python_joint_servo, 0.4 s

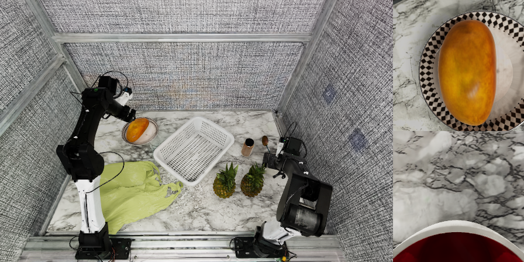R joints -23 88 49 -20 -5 -7, 340 -437 62, 50 -14 -86, -26 -97 1, 93. L joints 0 130 140 -72 3 21, 530 289 203, 45 -6 -89, -35 -93 -12, 92. Camera -125 -58 868, 64 0 -77, -1 -100 0
right.servo_j([-0.405, 1.543, 0.859, -0.346, -0.091, -0.125])
right.gripper.move(0.093)
left.servo_j([-0.001, 2.270, 2.439, -1.264, 0.055, 0.373])
left.gripper.move(0.092)

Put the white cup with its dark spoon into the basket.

right.servo_j([-0.406, 1.545, 0.860, -0.352, -0.098, -0.122])
right.gripper.move(0.083)
left.gripper.move(0.093)
